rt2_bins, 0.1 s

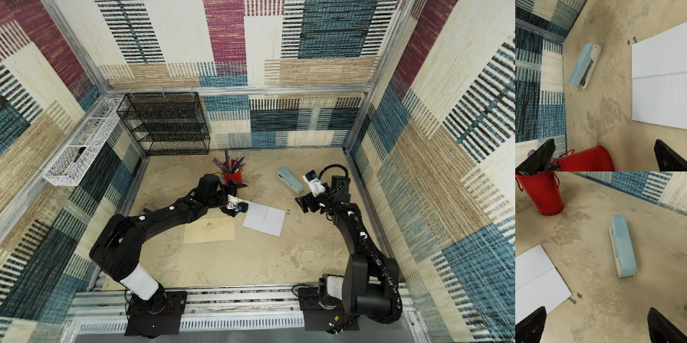R 350 -265 150, 67 42 -61, 52 -85 0, 92. L 354 -3 140, 43 -73 -54, -64 17 -75, 92. Camera -132 -74 906, 63 1 -78, -2 -100 -2

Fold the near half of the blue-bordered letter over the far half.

1 128 128 128 128 128 128 1 128 128 128 128 128 128 1
